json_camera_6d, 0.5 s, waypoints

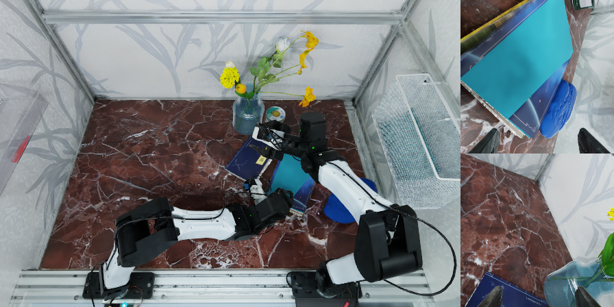R 80 -53 835, -80 -24 54, 29 -96 -1, 58. L 169 151 878, 58 -19 79, 49 -69 -53, 69. Camera 921, 0 -52 -85
{"right": {"position": [0.080, -0.053, 0.835], "rotation": [-0.520, -0.151, -0.841, 0.287, -0.958, -0.006], "gripper": 0.058}, "left": {"position": [0.169, 0.151, 0.878], "rotation": [-0.648, -0.698, 0.305, 0.494, -0.690, -0.530], "gripper": 0.069}}

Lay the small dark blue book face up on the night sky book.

{"right": {"position": [0.080, -0.053, 0.835], "rotation": [-0.521, -0.151, -0.840, 0.288, -0.958, -0.006], "gripper": 0.059}, "left": {"position": [0.145, 0.155, 0.834], "rotation": [-0.607, -0.750, 0.263, 0.565, -0.640, -0.521], "gripper": 0.069}}
